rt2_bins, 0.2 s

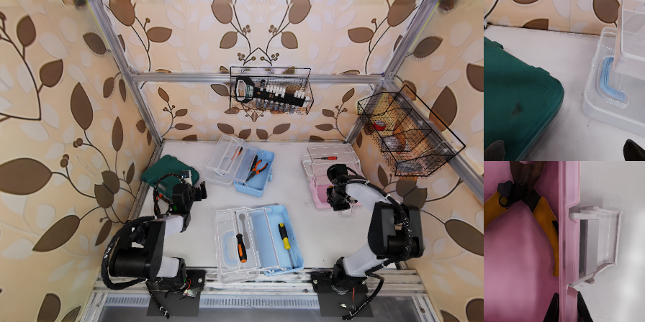R 300 -360 51, 14 -25 -96, -99 -9 -12, 7. L 374 292 95, 91 -1 -41, 3 -100 9, 93. Camera -130 60 882, 64 1 -77, 1 -100 0

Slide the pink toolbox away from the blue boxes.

0 126 124 127 128 129 128 255 128 128 128 128 128 128 0
